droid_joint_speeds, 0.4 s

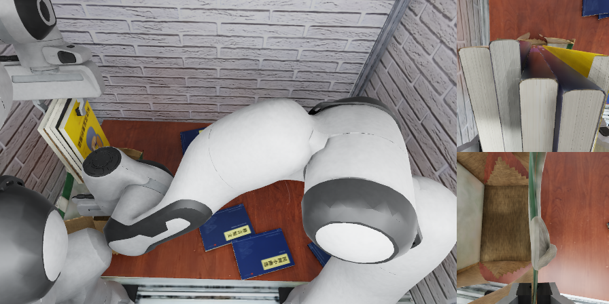R joints 38 9 32 -129 -12 146 118, 193 228 228, 8 14 -99, 10 -99 -13, 4. L joints 37 -30 -24 -123 -8 76 56, 332 336 477, -33 -4 -94, 11 -99 0, 57. Camera -115 -40 891, 63 -1 -78, 1 -100 3

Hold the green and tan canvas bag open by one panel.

[0.01, 0.02, 0.00, 0.03, -0.01, -0.04, 0.01, 1.00, -0.05, -0.09, -0.02, -0.06, -0.04, -0.01, 0.00, 0.80]
